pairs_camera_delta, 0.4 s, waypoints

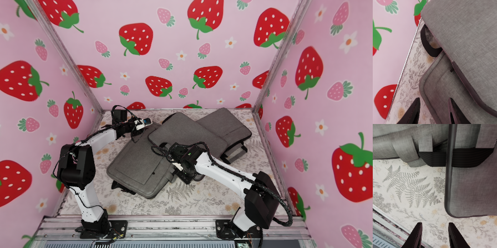R 9 249 771, -5 53 85, 66 -62 43, 36. L -248 9 974, 52 -8 85, 29 95 -9, 37. Camera 879, -2 -63 -78

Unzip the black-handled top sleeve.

R: position x=-6 y=+7 z=-8 rotation rx=-3.7 ry=-0.9 rz=-2.3 grip=-1 | L: position x=+22 y=-2 z=+7 rotation rx=+0.5 ry=+4.1 rz=+19.6 grip=-1
